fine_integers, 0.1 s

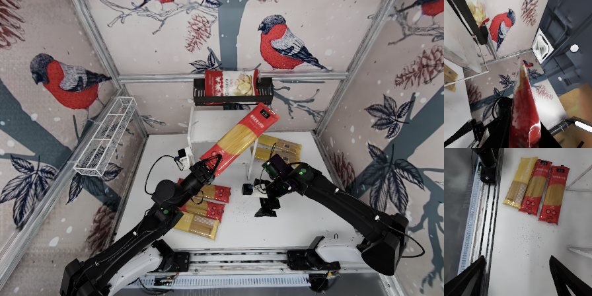R 169 -67 208, -5 53 -85, 100 6 -3, 94. L 236 72 415, 61 -72 33, -38 10 92, 26. Camera -118 58 900, 64 0 -77, -1 -100 -1
16916,-6671,20830,-18459,-19346,-4958,9377,23557,7244,41528,12411,2941,8051,2569

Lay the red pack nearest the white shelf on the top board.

20303,-3668,18375,-19391,-18767,-5497,9400,26353,9059,43093,12162,4949,9194,0
